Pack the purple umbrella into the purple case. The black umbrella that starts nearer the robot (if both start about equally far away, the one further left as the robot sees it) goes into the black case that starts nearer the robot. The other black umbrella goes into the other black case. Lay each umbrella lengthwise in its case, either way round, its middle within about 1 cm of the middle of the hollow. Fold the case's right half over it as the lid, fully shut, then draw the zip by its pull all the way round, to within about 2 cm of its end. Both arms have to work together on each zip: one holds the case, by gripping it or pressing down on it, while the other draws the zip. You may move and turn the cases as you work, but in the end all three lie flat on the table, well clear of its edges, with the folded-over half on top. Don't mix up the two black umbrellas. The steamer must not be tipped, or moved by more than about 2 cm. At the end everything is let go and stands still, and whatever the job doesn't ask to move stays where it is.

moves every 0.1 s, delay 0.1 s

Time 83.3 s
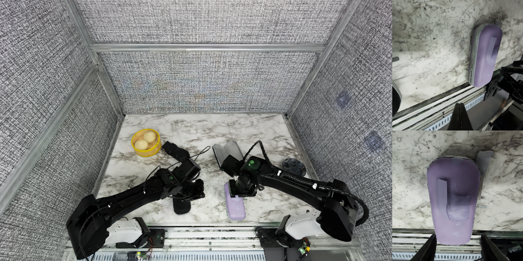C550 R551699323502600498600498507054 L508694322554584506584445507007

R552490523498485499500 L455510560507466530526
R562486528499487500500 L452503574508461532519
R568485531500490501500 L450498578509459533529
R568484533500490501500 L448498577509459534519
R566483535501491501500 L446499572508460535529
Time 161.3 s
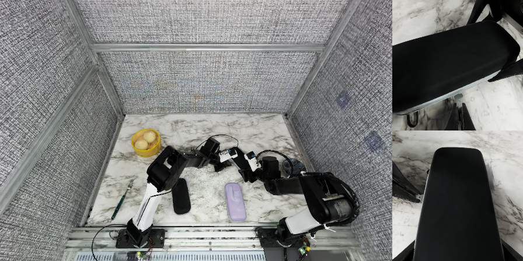C550 R568718366458565563583500555082 L547717372581559506509497400004

R489498488500479502490 L465492518503502500498
R490498489501480502490 L467492515503504500498
R490498489500480502490 L470492512503505500498
R490498489500480502490 L473492507503507500498
R490498489500480502490 L477492505503508500498
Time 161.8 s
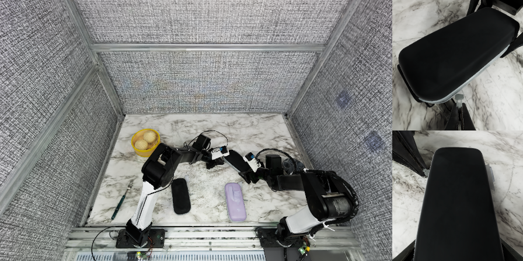C550 R567718364447566554571500570082 L538717374581559500502496400004

R490498489500480502490 L479492503503509500498
R490498489500481502490 L480492503503509500498
R489498489500480502490 L481492504504509500498
R490498489500480502490 L483492504504510500498
R491498489501480502490 L485492505504510499498
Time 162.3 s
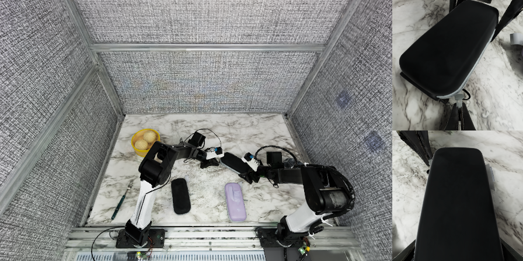C550 R564718363435565539553503585082 L531717370579560486488494401004

R492498489501481501490 L486493506505510499498
R492498489502481501490 L487494506505510498498
R491498489502480501490 L488493507505510498498
R491498489502480501490 L489493507505510498498
R491497489501480501490 L489493507505510498498
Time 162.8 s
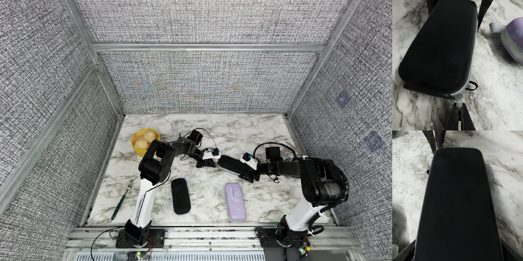C550 R562718363428565525536503593082 L527716368576559475473494404004

R491497488501480501490 L489493506505510498498
R491497487500480501490 L488493505504509498498
R490498486500480501490 L488494505503509498498
R490498485499480502490 L487494505503509498498
R489498483498480502490 L486494507502508498498
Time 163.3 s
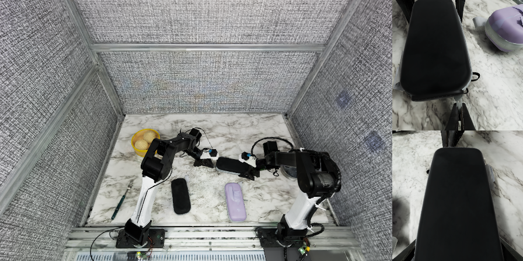C550 R560717364424564512515500599082 L525716367573560466460497409004

R488497483498480502490 L487494507501507498498
R489496482497480502490 L488493508501506498498
R489496482497480502490 L490493508501506498498
R488496481497480502490 L492493508501505498498
R487496481497480502490 L496493508501505498498
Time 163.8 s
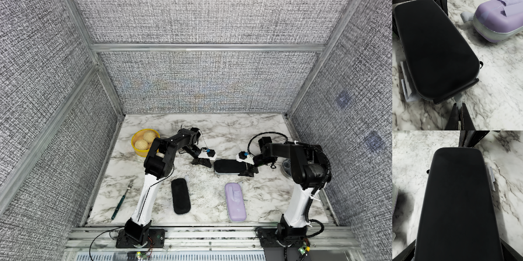C550 R557717365424565496495500600082 L522716367569560458450497414004

R487496481497481502490 L498493507501505498498
R487496483497483502490 L502493507501504498498
R487496484497485502490 L504493506501503497498
R487495485496487502490 L505493505501501497498
R487495488497489501490 L507493505501500497498
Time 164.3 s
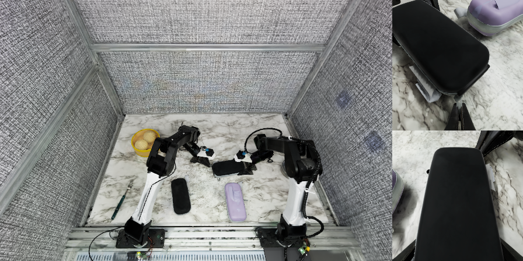C550 R555718365425564485479498598082 L521716369566561455445498417004

R488495490497492501490 L509493505501500496498
R490494490496495501490 L509492505500500496498
R491495489495497501490 L509492504500500496498
R493494490495498502490 L508492502499500496498
R494494490495499502490 L508492501499499496498
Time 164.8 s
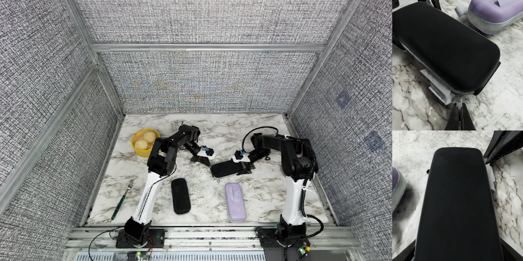C550 R553718365426565482474497596082 L521717370565561455444499417004

R495494491495499502490 L508492501499499496498
R495494490495499502490 L508492501500499496498
R495495491496499502490 L507492502500499496498
R496495493496500502490 L507493503500499496498
R497496495497500502490 L506493503501499497498
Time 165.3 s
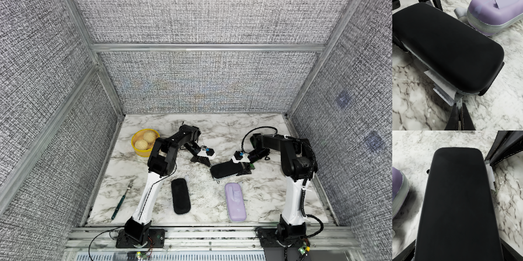C550 R553718364426564479472499596082 L521716369565560454444497417004

R498496496497501501490 L506494504501499496498
R498497497 L505495504501500496498
R498497497 L505495504502500497498
R498497497 L505495504502500496498
R498498497 L504496504502500496498
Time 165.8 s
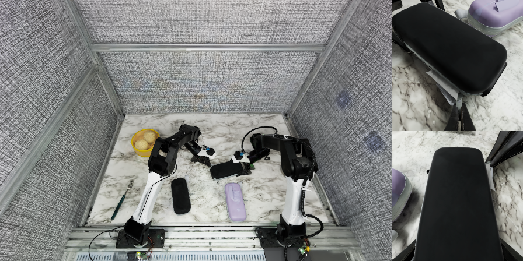C550 R553717363426564479472500596082 L522716369565560454445496417004

R498498497 L504496504502500496498
R498498497 L504496504502500497498
R498498498 L504496503502500497498
R499498498 L504496503502500497498
R499498498 L504497503502500497498
R499498498 L504497503502500497498
R499498498 L504497503502500497498
R499498498 L504497502502500497498
R499499498 L504497502502500497498
R499499498 L503497502502500497498
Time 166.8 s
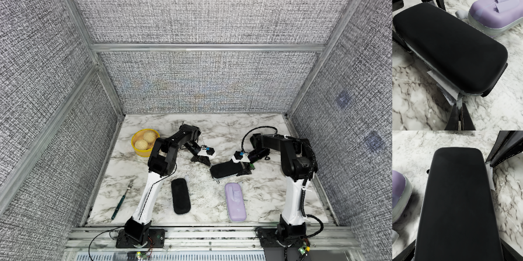C550 R553717363426564479473501596082 L522716369566560454445496416004

R499499498 L504497502502500498498
R499499498 L503497502502500498498
R499499498 L503497502502500498498
R499499498 L503497501502500498498
R499499498 L503497502502500498498
R499499498 L503498501
R499499498 L503497501
R500499499 L502499501501501499498
L500501500500501500498
L500501500500501500516
L500501500500501500516
L500502500500500501512
R502503503503499500490 L496505495498500503500
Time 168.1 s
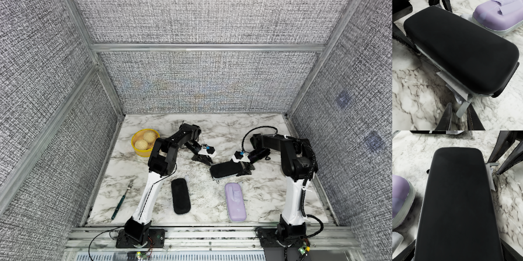C550 R551716362425562477473504596082 L524713372570557457445503416018

R505504505504500499490 L491511491496501507500
R507503507504501499490 L484516491496501511500
R507503507504501499490 L477511504497498512500
R505503506503501499490 L473506516499495512500
R505501501499501498490 L468496520500486514500
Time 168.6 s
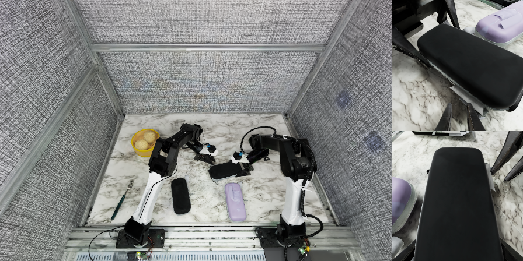C550 R551716362425562477472502596082 L526710372572553456446504416018

R505499494495501498490 L462490521500478517500
R504487504496504498490 L451486505498468526505
R503476516497507498490 L447475499501462533505
R507474538499513498490 L449468498506454535500
R509475555500517498490 L453469504510448535500
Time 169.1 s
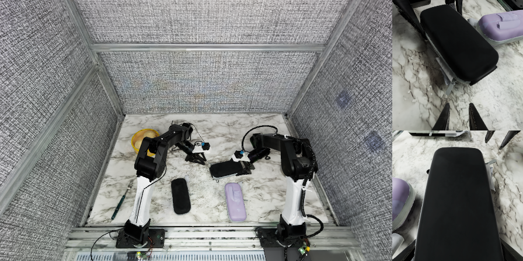C550 R553712369424562483479501598082 L509701366568570478483486402022

R513483564498521498490 L449479502510440531500
R514494568496523499490 L445487499510434527500
R513506568494523499490 L448487498511432517500
R512511569493523500490 L452480503515430509500
R511508569495522500490 L453479504518432501500
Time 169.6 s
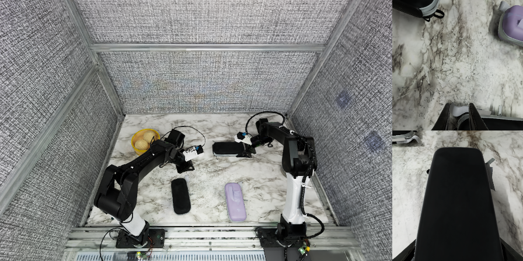C550 R558708392423563501503502600082 L495695354551584517543492410022

R511505569497522500490 L449481501519434496500
R510502567501519500490 L454486499518444493500
R510502567505516499490 L462486500518454493500
R508510552505511498490 L474486507516466495500
R506518536504508498490 L480487511515475497500
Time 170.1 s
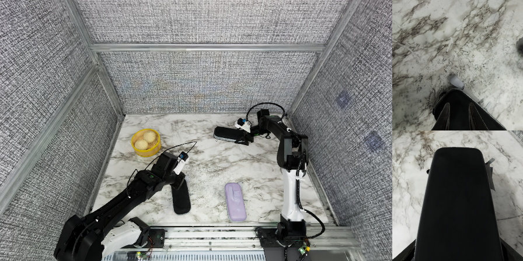C550 R561708415424562518524501597082 L485692343540576551582495444022

R505525520502505498490 L483488517512480499500
R503527514502504498490 L484490518511484501500
R503528511501503498490 L485490519510487502500
R503529508500503498490 L486490518510488502500
R503524508501502497490 L487490517510489502500
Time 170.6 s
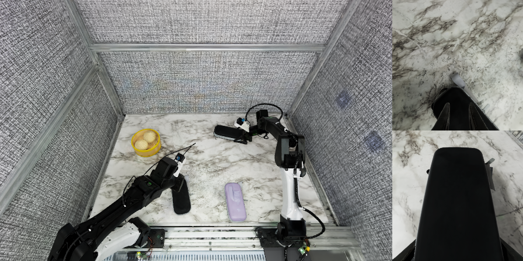C550 R561715417424562518526503597082 L484692343537575555586494449022

R503519508501502497490 L487490517510490502500
R503513509502502497490 L488491516510491503500
R503510510503502498490 L489494513508492503500
R503510510503502498514 L490496509505494503500
R503510509503502498511 L492498506503495503500
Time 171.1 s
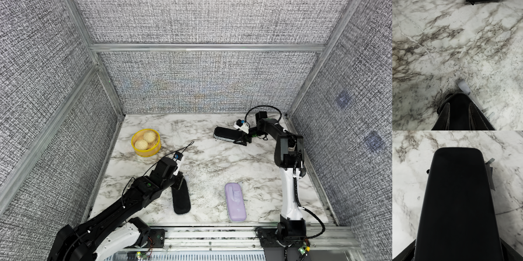C550 R561716417424562519526502597087 L482689347533571563589498455022

R503510508502502498509 L495499503502497502500
R502511503 L497500501
R502512501498501498500
R503511500498501498500
R509503493497500498500
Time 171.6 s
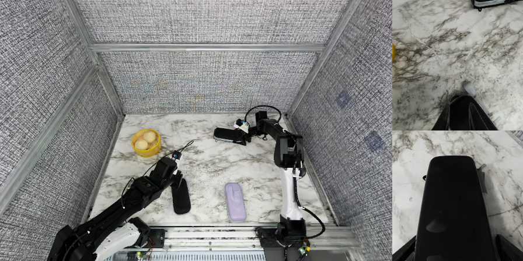C550 R561718419424562521527501596091 L481689348530570565590500457022

R516492488497499498500
R522483486497498498500
R525476485498498499500
R523468484498498499500
R519463482498497500500
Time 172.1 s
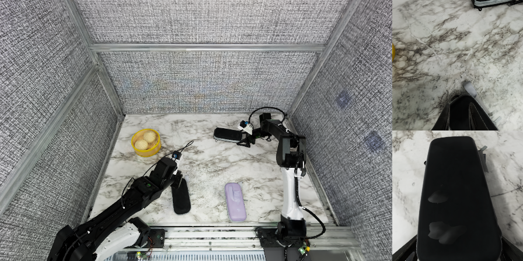C550 R570719416425564518528506596091 L481689348530570565590500457022

R518448487501497500500
R520435493504498500500
R518432499508499500500
R515436501509499500500
R506452497506498500500
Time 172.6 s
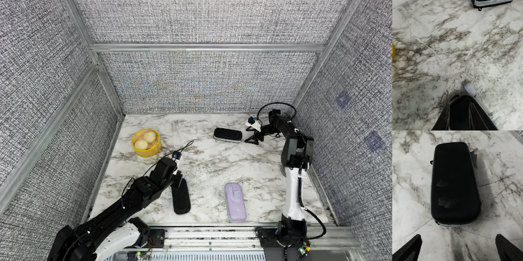C550 R580706416426564521530503595091 L481689348530570565590500457022

R499466495504497501500
R496475492502497501500
R496478492502498501500
R496478494502498501500
R496478494502498501500
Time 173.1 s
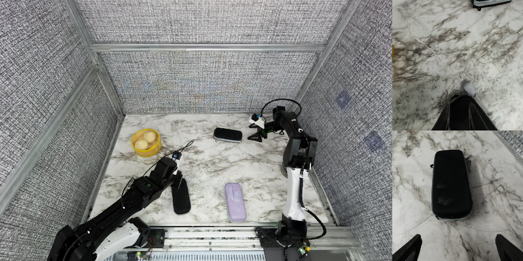C550 R580704415426564521529503596091 L481689347531570564590500457022

R496478495503498501500
R497481497503499501500
R497487499
R498496499
R498505499
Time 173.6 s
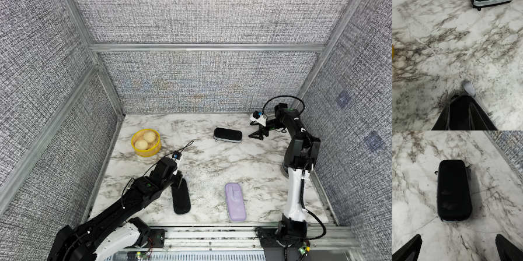C550 R580697415426563523528499596091 L481689347531570564590500457022

R499507499
R499507499
R499507499
R499507499
R499506500
R499505501
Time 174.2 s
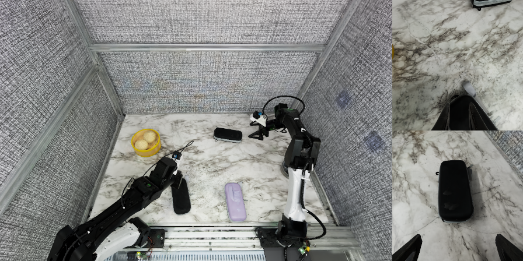C550 R580698414426563522528500596091 L481689347531570564590500457022

R500504501
R500504501
R500504501
R500504501
R499509484486509494500
R499514468472517488500
R492509445463522483500
R487489436464523480500
R486478437469526477500
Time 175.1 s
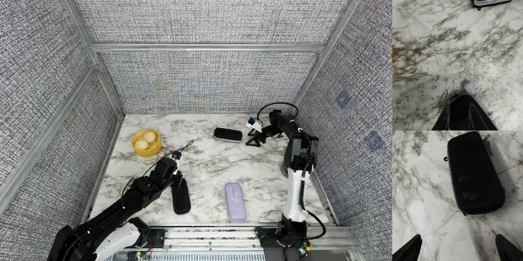C550 R573705396436577505545533583091 L481689347531570564590500457022

R488479444472529475500
R490487437474533473500
R490494427474535471500
R490494427479538470500
R489490439486539470500
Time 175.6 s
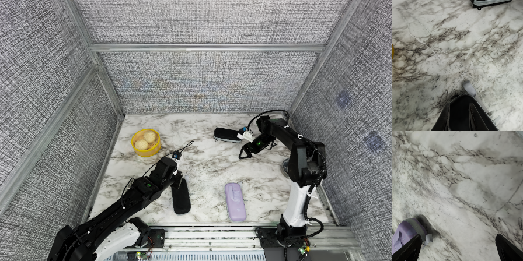C550 R562702365461592489578539549091 L481689347531570564590500457022

R491490442493542470500
R493492441497544470500
R492493437502540472500
R489492437506535475500
R489493448508526480500
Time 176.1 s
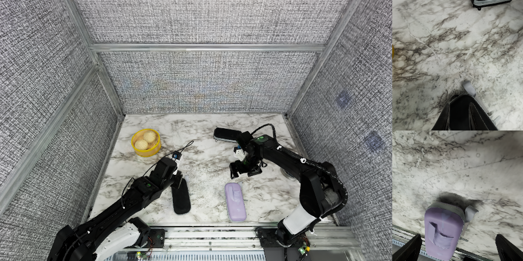C550 R551700335489599490598513517091 L481689347531570564590500457022

R490493458509520484500
R496494476508515488500
R501495487507511491500
R507495498507508494500
R510494504507506495500
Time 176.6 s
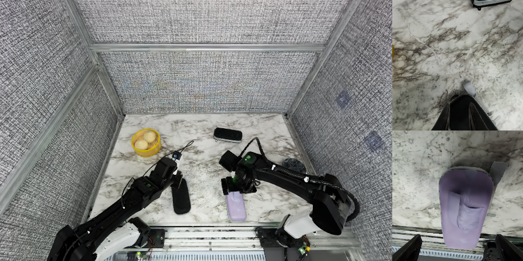C550 R546700324498600493600503507091 L481689347531570564590500457022

R511494506506504496500
R510494506506503497500
R509493506506502497500
R509493506506501497500
R508494505505501497500
